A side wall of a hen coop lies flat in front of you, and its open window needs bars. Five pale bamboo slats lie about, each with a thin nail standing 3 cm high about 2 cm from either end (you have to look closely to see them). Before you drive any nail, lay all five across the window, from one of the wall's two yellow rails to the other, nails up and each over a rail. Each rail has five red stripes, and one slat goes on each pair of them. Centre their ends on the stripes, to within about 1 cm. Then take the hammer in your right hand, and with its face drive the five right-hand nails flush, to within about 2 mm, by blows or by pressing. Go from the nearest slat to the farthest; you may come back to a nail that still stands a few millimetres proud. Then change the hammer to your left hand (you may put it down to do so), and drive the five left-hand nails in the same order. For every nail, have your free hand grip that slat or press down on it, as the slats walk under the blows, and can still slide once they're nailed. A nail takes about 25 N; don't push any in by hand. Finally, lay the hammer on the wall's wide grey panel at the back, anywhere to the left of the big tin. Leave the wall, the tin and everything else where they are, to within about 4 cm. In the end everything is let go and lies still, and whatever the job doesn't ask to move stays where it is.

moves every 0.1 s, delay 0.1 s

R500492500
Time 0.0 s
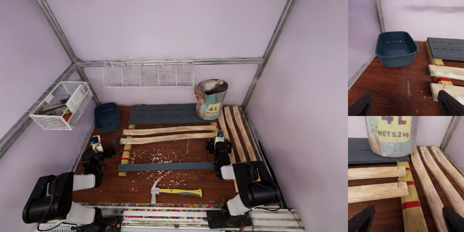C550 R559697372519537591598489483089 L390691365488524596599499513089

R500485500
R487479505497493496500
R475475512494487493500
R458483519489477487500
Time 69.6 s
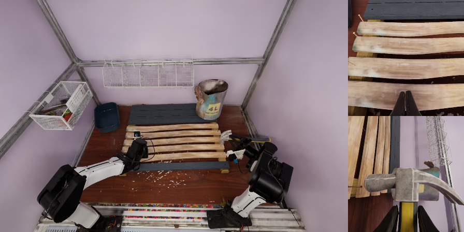C550 R571681364439508579500401510025 L443701362498566575600501502000

R503500502 L501505498
R502500501 L499504497
L498504498
L499503498
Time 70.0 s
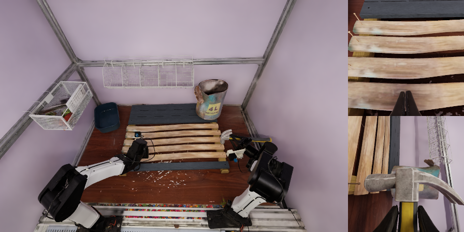C550 R571681364440508580500400510025 L444701362499566575600501500000

hold
hold
hold
R500504500 L499507500
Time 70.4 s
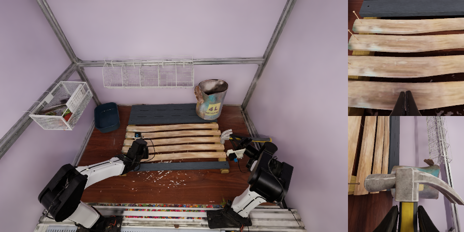C550 R572681364440508580500400510025 L444702361499567575600501500000

R500508500 L499514500
R500511499 L498520496497500501500
R499512499 L497521493495501502500
R499515498 L497518491494501503500
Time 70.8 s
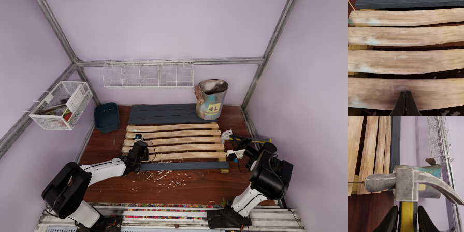C550 R572683365440508580501401510025 L443706360498568573600502500000

R498518498 L494525485491501504500
R496530494494502503490 L491535477486502506500
R495542491487504507490 L487546469481503508500
R493560487478507512490 L484552464478503510500
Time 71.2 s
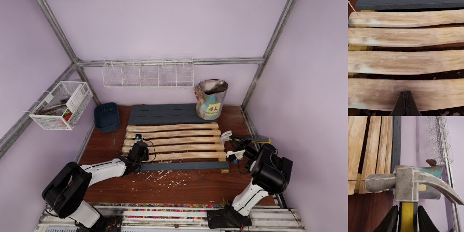C550 R572685365439506579499400507025 L443706361499567574600502500000

R491577482470509516490 L482557459475503511500
R490580481469510516490 L482556459475503511500
R490584480467510517490 L482556460475503511500
R490585479467510517490 L482556460475503511500
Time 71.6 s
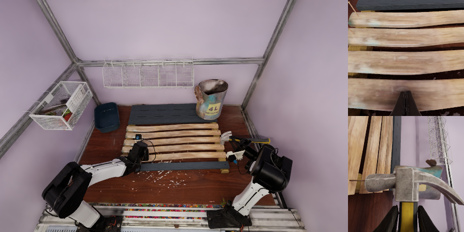C550 R572687365439506579499400506025 L443706361499567575600502500000

R489586478465511517490 L482555460475503511500
R488587476465511517490 L482555460475503511500
R487588475464511517490 L482556460475503511500
R486588473464510517490 L482556460475503511500
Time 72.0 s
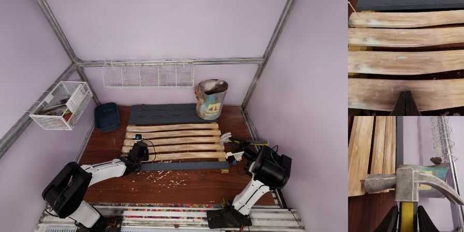C550 R573691365440507580501400510025 L443706361499567575600502500000

R484589471463510517490 L482555460475503511500
R483589470463509517490 L482556460475503511500
R482590468463509517490 L482556460475503511500
R480596463459510519490 L482556460475503511500
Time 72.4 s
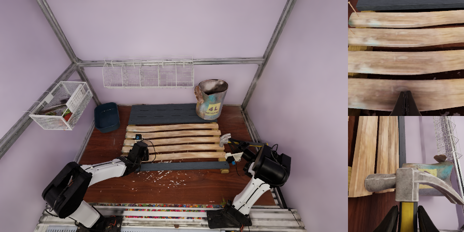C550 R573693365441508581503401512025 L443706361498567575600502500000

R477602459456510520490 L482556460475503511500
R477602459455510521490 L482555460475503511500
R477602460455510521490 L482556460475503511500
R478598461456510520490 L482556460475503511500
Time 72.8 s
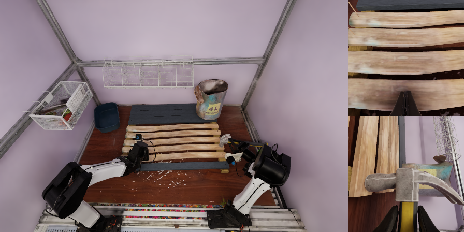C550 R573693365441508581502401511025 L443706361498567575600502500000

R479595463458510520490 L482556460475503511500
R484578472466508516490 L482556460475503511500
R489561480474506513490 L482556460475503511500
R492540486483504508490 L488540473482502507500
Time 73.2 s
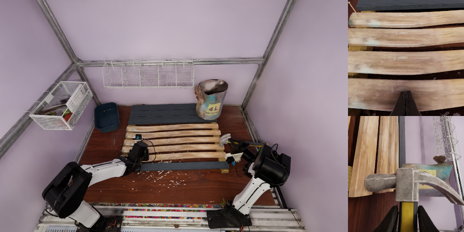C550 R573693365441508581502401511025 L443706361498566575600502500000

R495521492491501504490 L494524485489501504500
R495503494496500501490 L498506495495500501500
R495484496501498498490 L501488504501500499500
R495463496 L501480503
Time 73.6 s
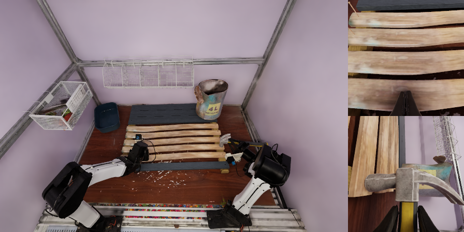C550 R573693365441508580502401511025 L443706361498566575600502500000

R495443496502498498490 L501471502
R496443500502498498490 L501463505
R496457503 L501456509
R495484512496497502490 L500465517
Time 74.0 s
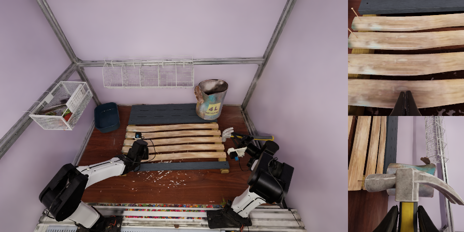C550 R573676366442506581497400506025 L444701361499567574600502500000

R494499519494497504490 L498475523
R493507527496496502490 L497492527
R494514531497497501490 L498505529
R497520525497499502490 L499515522
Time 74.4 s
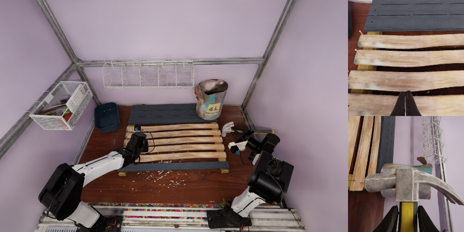C550 R573675374438507578499400509025 L443697369498567574600502501000

R498519517 L501514518
R498513509 L504505515503501498500
R497506505503499498490 L504500513504500497500
R496500503503499497490 L503496510504500497500
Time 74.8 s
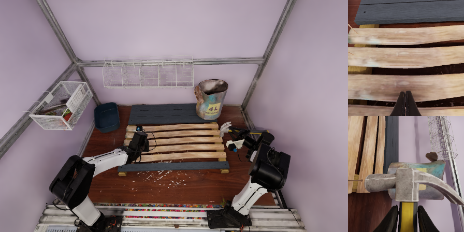C550 R573682377439509578502401513025 L443703371498569572600503500000

R495498502503498498490 L502495508503500498500
R495497502503499498490 L501495506
R495497502503499498490 L500496505
R495497501 L499496504
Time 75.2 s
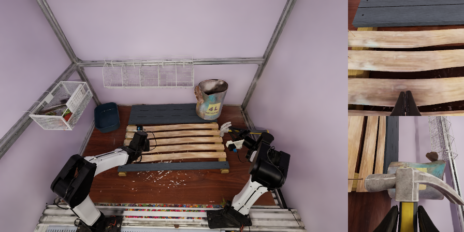C550 R574682378439508579501401511025 L444703373499567574600502500000

R495498501 L499496504
R496499501 L499496504
R498499500 L500497504
L501497503
